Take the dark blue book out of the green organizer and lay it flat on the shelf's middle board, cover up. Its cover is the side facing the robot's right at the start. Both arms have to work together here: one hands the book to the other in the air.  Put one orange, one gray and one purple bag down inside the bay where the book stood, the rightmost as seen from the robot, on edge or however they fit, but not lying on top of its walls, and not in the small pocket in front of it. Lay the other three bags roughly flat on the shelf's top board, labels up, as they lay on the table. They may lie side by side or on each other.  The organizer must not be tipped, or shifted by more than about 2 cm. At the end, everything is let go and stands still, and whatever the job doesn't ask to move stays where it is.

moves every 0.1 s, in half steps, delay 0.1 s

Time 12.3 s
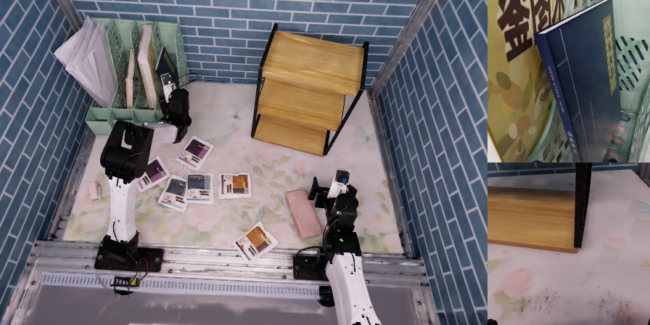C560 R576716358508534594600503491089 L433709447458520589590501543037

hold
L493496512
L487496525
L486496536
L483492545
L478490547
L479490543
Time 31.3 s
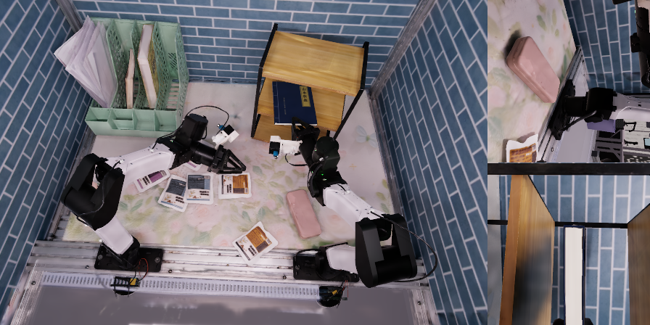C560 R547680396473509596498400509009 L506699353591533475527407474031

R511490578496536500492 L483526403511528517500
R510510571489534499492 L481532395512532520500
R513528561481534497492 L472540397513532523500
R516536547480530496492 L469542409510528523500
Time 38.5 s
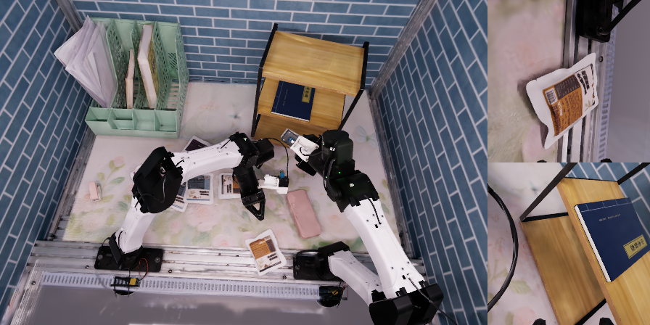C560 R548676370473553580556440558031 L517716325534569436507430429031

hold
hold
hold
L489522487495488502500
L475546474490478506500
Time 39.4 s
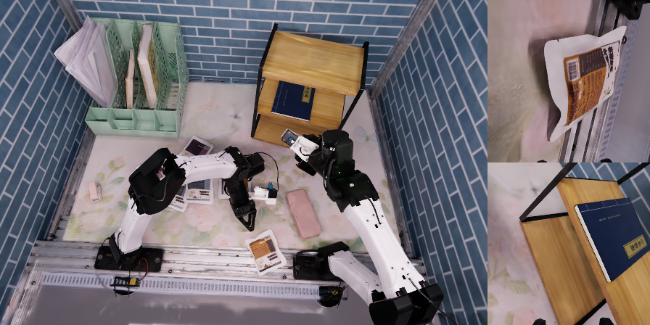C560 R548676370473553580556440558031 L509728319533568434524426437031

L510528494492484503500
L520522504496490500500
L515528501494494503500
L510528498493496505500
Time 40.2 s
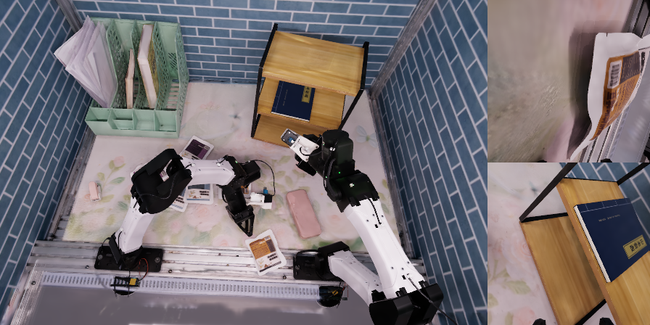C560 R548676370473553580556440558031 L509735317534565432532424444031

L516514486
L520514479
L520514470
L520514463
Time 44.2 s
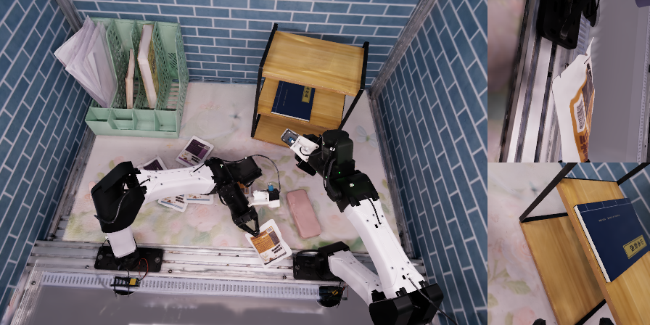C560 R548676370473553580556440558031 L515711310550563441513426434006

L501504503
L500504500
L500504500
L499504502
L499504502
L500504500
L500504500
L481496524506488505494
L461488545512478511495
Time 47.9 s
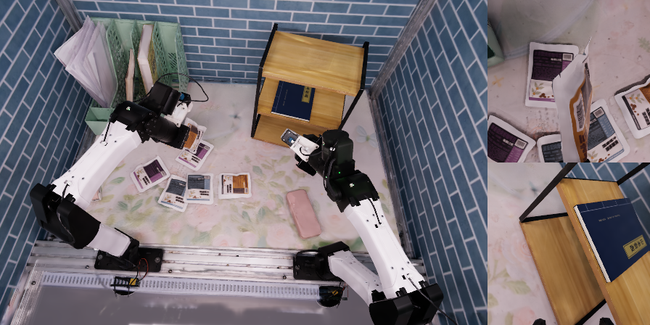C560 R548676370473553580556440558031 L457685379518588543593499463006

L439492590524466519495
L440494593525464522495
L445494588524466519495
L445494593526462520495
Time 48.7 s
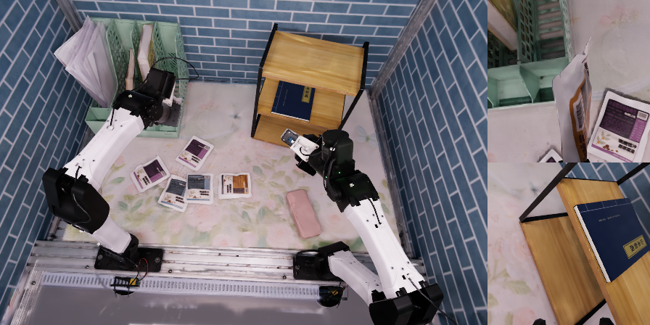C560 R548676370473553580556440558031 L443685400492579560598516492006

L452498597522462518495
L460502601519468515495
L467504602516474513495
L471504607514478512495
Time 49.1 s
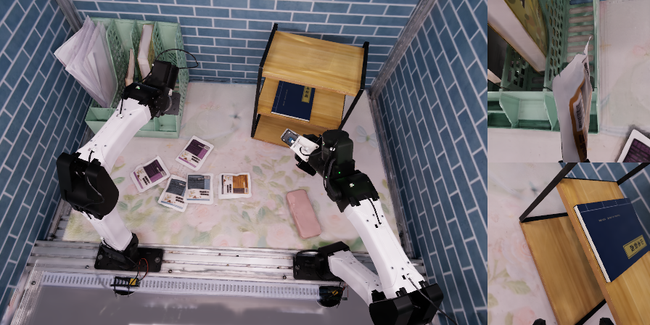C560 R548676370473553580556440558031 L439685414480574564597522505006

L476512607511484510495
L480520602507488508495
L483526593504490509495
L488542587503492508495
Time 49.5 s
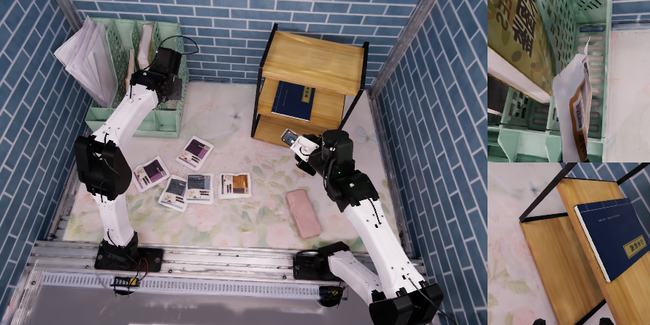C560 R548676370473553580556440558031 L439686430477571566597521511006

L490558579500494509495
L490558562498496508495
L491568561500496509495
L493572562501496507495
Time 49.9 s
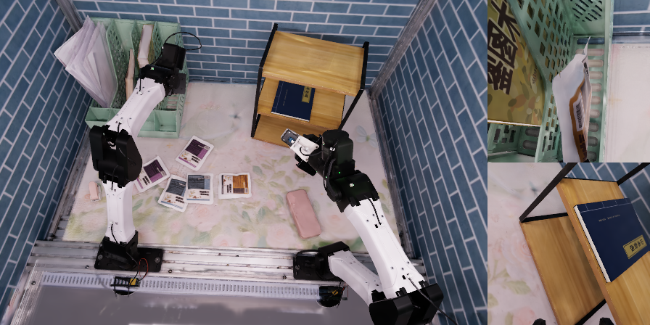C560 R548676370473553580556440558031 L439694438475572565597523511006

L494554551503496506495
L494560542503496506495
L492562532503496506495
L493570530503496506495
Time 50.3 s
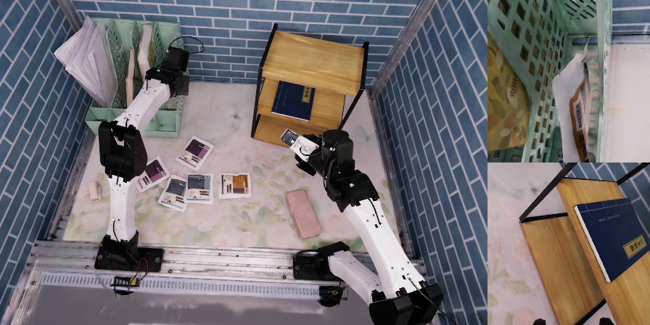C560 R548676370473553580556440558031 L440699444476571566597522512006

L493590526499496506495
R473514491499500497500 L490582519496496507495
R448526482499498493500 L490562515496496507495
R430538474498498490500 L489540512499496506495
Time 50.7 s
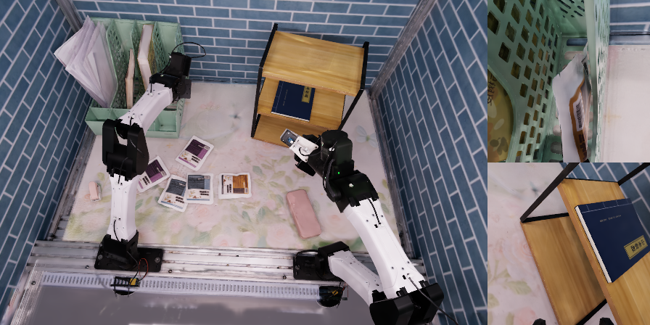C560 R543678368471554579553440560031 L441707446476571566597522512006

R454528485500504491500 L488530510499496506495
R462524491503512490500 L487532507499496506517
R457526491503512490500 L487534507498496508517
R441534483502510488500 L486532504496496507513
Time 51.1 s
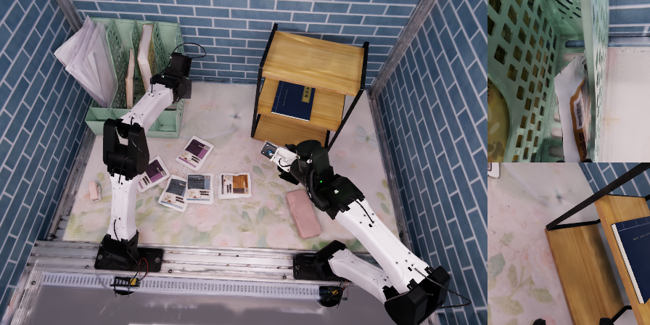C560 R533682364470556577547438563031 L441707447476570567597522512021

R460528490503512490500 L487528502496496507500
R462524491503514490500 L489518499497496505500
R458524489505514491500 L492504498
R441528483504510488500 L496496500
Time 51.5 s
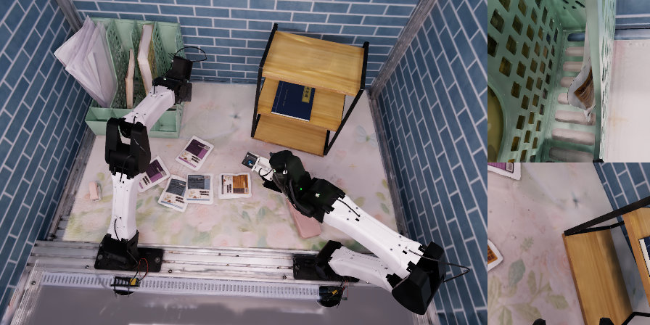C560 R523688360474559577542436564031 L440711447473570565596525513021

R454518489505510491500
R456512493506512492500 L501480494
R448504491507512495500 L502462488
R433506485508508493500 L504446484
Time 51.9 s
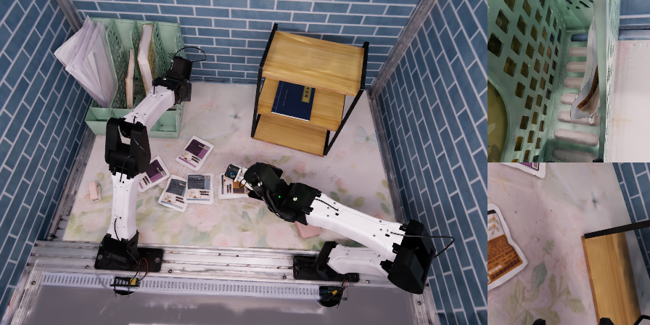C560 R514695356478562576537434565031 L439711446472570565596526514021

R447502488507508495500 L506442485
R451506490507510495500 L506420476
R447508488508510493500 L508408463506502497500
R433516481506508489500 L509392453506502497500
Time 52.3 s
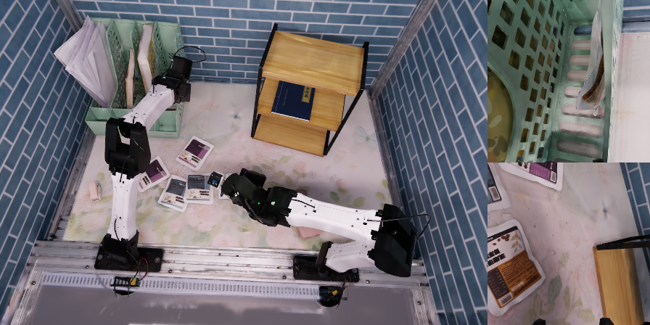C560 R503698353480562576534432564031 L438710444471572563595528513021

R451514486506506489500 L509398457509502496500
R456516486504508488500 L506408442507500495500
R454516485507508488500 L507426422
R437522478506506485500 L508432407501502494500
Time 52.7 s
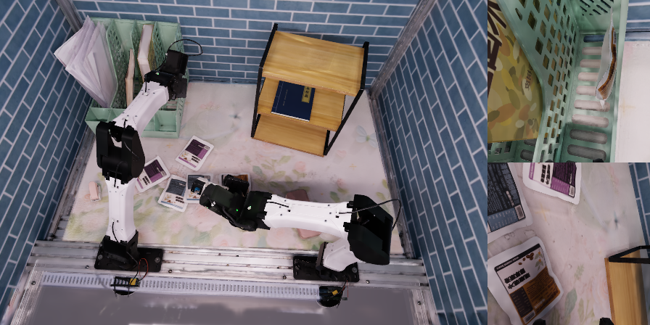C560 R493702349482563576531430565031 L437699438471571564595527514021

R454522480505504487500 L509434426504502493500
R457522482505506487500 L503438429504502484500
R455520483506506485500 L494454425501502476500
R438526476505504482500 L490470411499502468500
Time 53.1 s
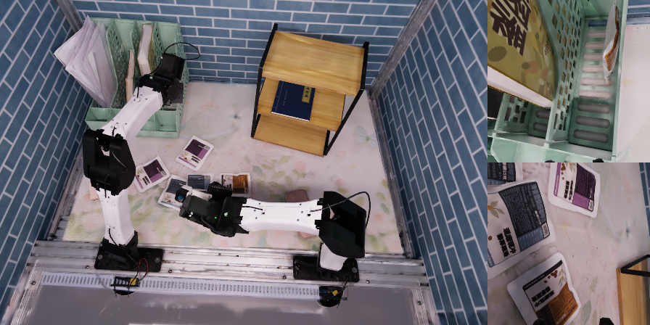C560 R482707346485564575527429565031 L436694427473572563596525513021

R455524479504502484500 L496470430500502470500
R461526480505504482500 L491474439502502465506
R458524480506504480500 L489486440502504462506
R441528476506502480500 L484502428497504458500
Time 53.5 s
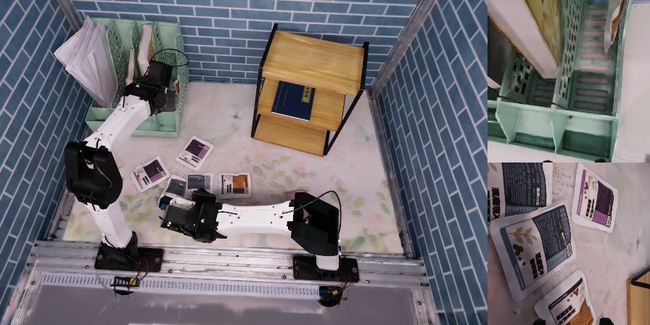C560 R471711342487565575524429566031 L432695415481577561598514513027

R457526478506502480500 L492490446501504464500
R489518487507502483500 L495490454504506462500
R513504498507504486500 L494498452503508459500
R517498502508504489500 L480512440501506455500
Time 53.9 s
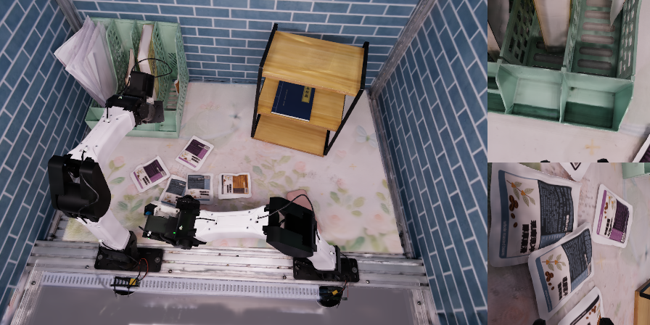C560 R464715339489566574520429567031 L426700406492582557599500514027

R514496503507504490500 L491498457502506465500
R512496504509504491500 L497494458505508464500
R510496503509504491500 L498496456506512463500
R508498502506502492500 L489506440503512459500
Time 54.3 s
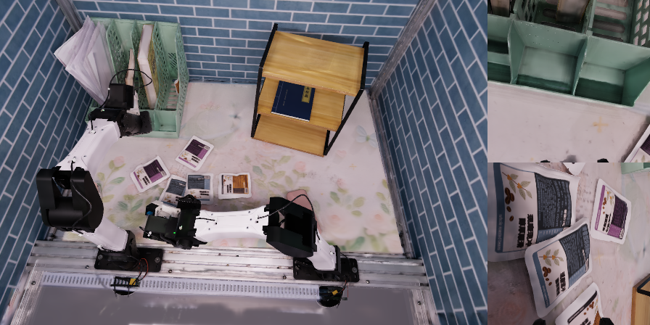C560 R466714339491565575520427566031 L420705398503584554598486516027

R504500500505500496500 L492496455504510466500
R503504499 L502490454506512467500
L505490448505514464500
R501504498 L496496430503514459500
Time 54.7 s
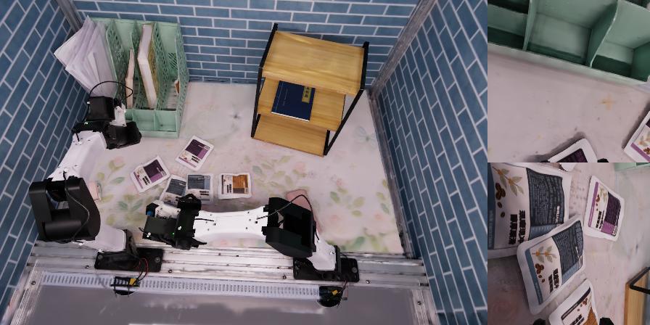C560 R466714340492564577519425564031 L414710389515584552594472518027

R501506498 L500490448503512468500
R501506498 L507492443502514465500
R500506500 L510494438502516462500
R500506500 L505498426501514460500
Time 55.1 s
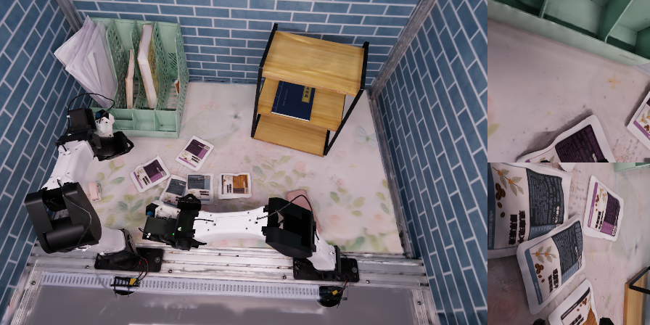C560 R466714339492564577519425564031 L409712381526582551589460519027

R500506500 L508492441502512467500
L522490450505516469500
L524488458506516471500
L519492460503512472500
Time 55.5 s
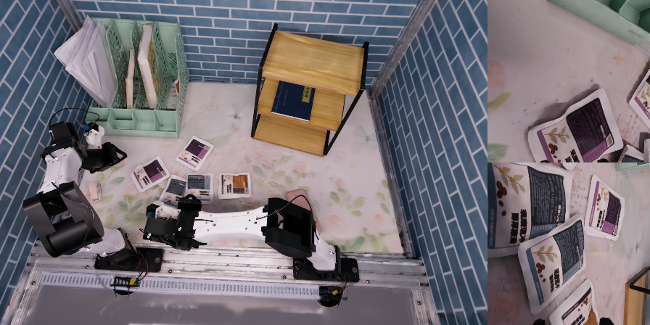C560 R466714339492564577518425564031 L405715373535579549584450520027

L519492465502512474500
L522492471502512474500
L525494475501510476500
L524492476503508477500
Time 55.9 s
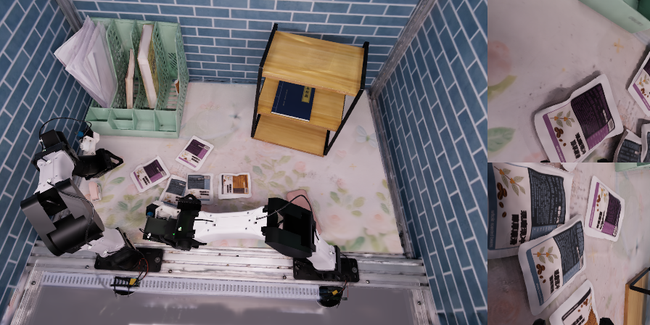C560 R466714339492564577518425564031 L403716369541577549582445519027

L523490478502508479500
L523492478502506479500
L524492481502506479500
L525488486503506481500
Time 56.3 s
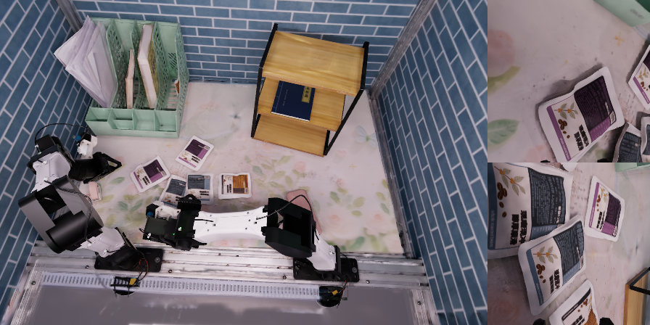C560 R466714339492564577518425564031 L402717367544576548580443518027

L526486489503506481500
L527484492504506484500
L526484493504504484500
L525484495503504486500
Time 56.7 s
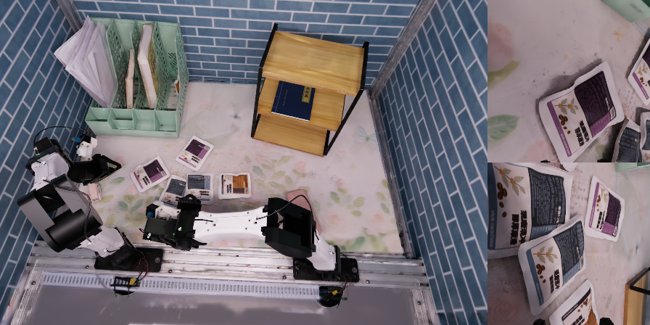C560 R466714339492564577518425564031 L402717366545576548579442517027

L525484495503502486500
L522484496502502488500
L517488498503502490500
L512490499503502495500
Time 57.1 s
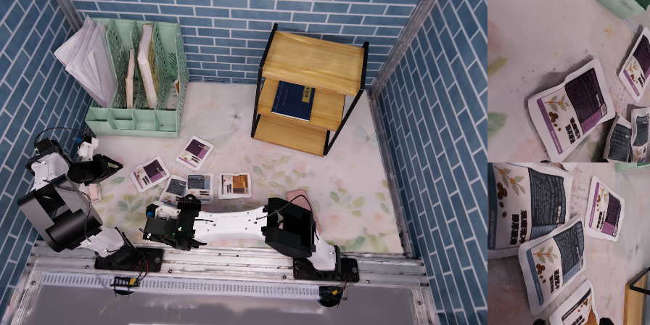C560 R466714339492564577518425564031 L405716366550573547576437517027

L504494500
L502496501
hold
hold
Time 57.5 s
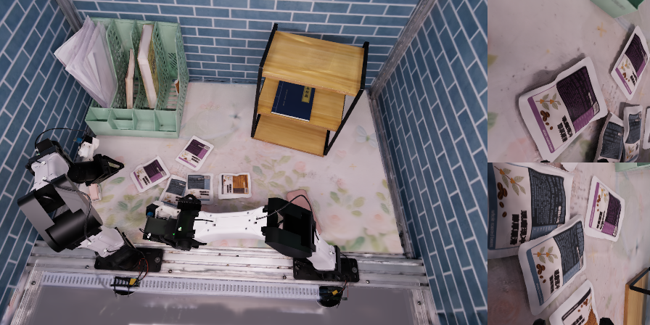C560 R466714339492564577518425564032 L406715365551572548575436516027

hold
hold
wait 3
R499526511497504492500 L500530504490498493500
R495554522497510485500 L504558509482498486500
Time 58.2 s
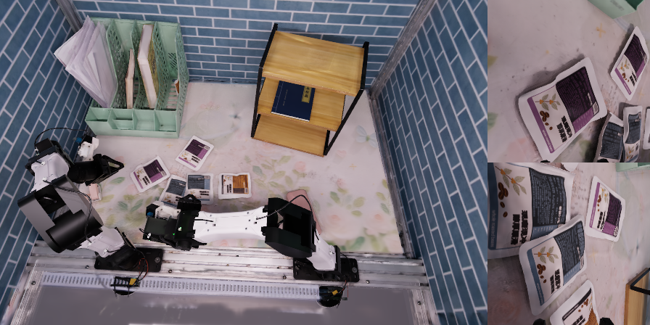C560 R466715339492564577518425564032 L406715366551571548575436516027

R494548520497508485500 L503556508482498486500
R497548523498510487500 L505564507477498483500
R497538523498510487500 L504562509479496484500
R492538520498510490500 L503566508477496483500
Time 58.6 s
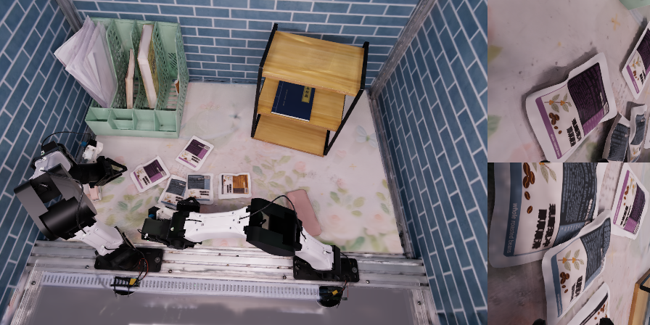C560 R465726342502566575511425565032 L407724366556572541570432522027

R495542513499508488500 L501564507477496483500
R505534507498504490500 L499550506481498488500
R504522505499504493500 L499540506485498490500
R500514504500504496500 L495532509489498492500
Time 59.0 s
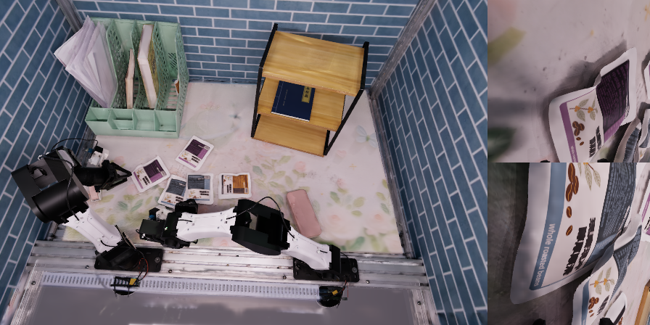C560 R465734343508566575508425566032 L408733365562571534565430530027

R497516505 L494530511490498493500
R500518504 L495526509492498494500
R503522504 L496520507493498496500
R505524512 L505514512
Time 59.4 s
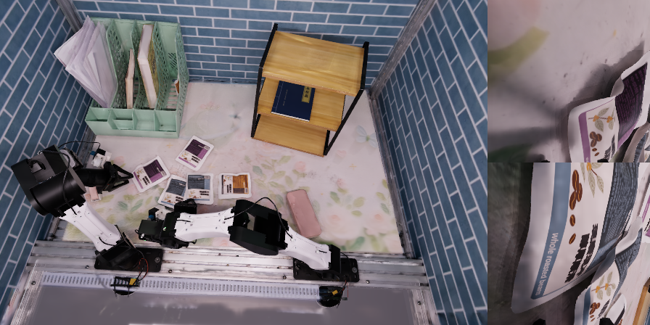C560 R464734344508565575507424565032 L408736365563571532563429532027

R506524523 L516512517
R509526534496502495500 L526512520
R512526542496502495500 L530512520
R513526543494502495500 L532514517494496499500
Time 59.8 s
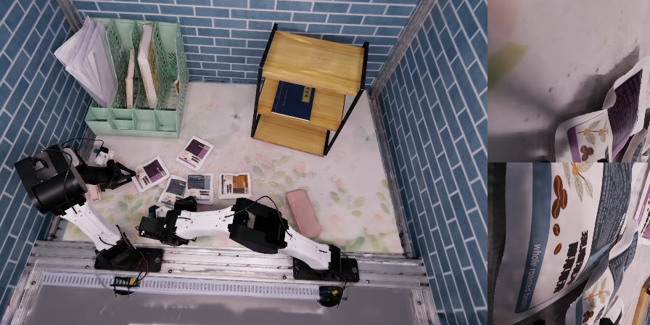C560 R464734348508564576509424564031 L411736368564570531563428530027

R514526541494500495500 L531514514494496499500
R513524527494498495500 L520512508495496502500
R511524513494498495500 L507512504494496503500
R510520503492500494500 L498510499494496503500
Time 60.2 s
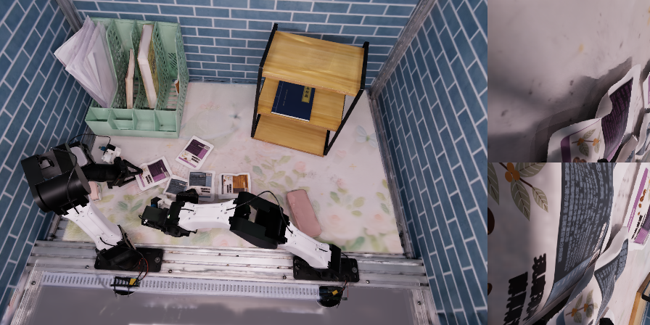C560 R465734353509563577508422562031 L415736371565569532562427530027

R510520498491500495500 L496508498494496503500
R510520498491500495468 L496508498494496503473
R510520498491500495468 L496508498494498503473
R509514500493500496488 L495508497494498503486
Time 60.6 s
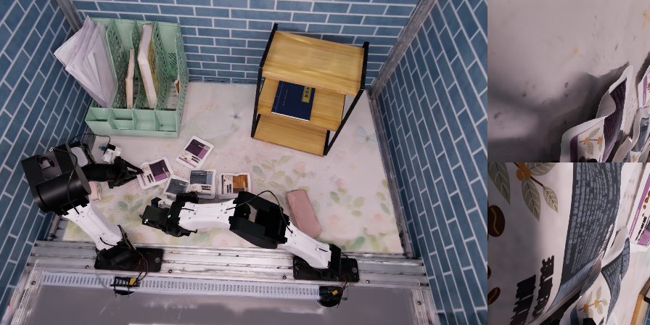C560 R465734353509563577508422562010 L416734372567566534559425530012

R510516498491500495491 L490522493490500511489
R510518498491500495492 L489526490487500511491
R510518498491500495492 L488526489487500511491
R507516499490500497493 L488526489489500512492
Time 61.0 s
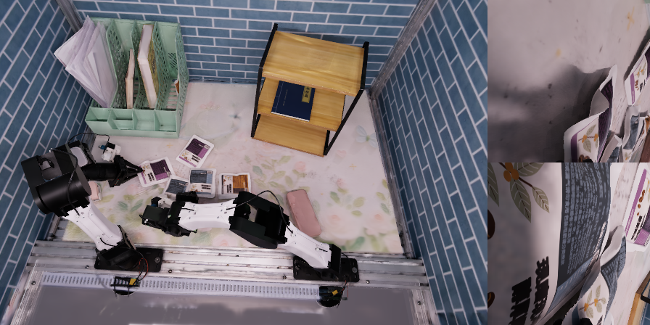C560 R465734353509563577508422562008 L417733372568565535558424530009

R505494496493500501493 L487504491494500515492
R504474493495500506493 L487482491501500519492
R501434489496500516493 L483444489514500525492
R499396488499500524493 L481408490527500530492
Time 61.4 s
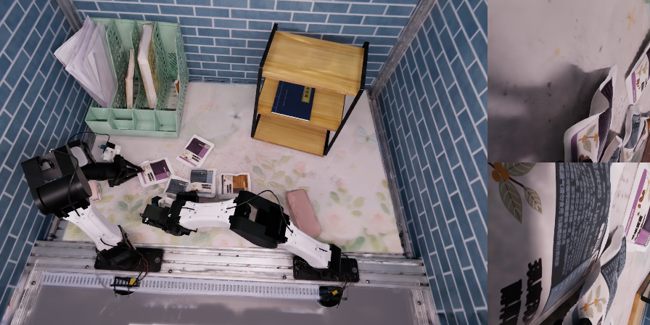C560 R466733353509564576509423564008 L416731371564568535562427529008

R492360489503500533493 L484382492537500528492
R485338490511500540494 L488374493541500526494
R483374493512502533495 L494412495529500513495
R487414495510502523500 L503442499520502501500
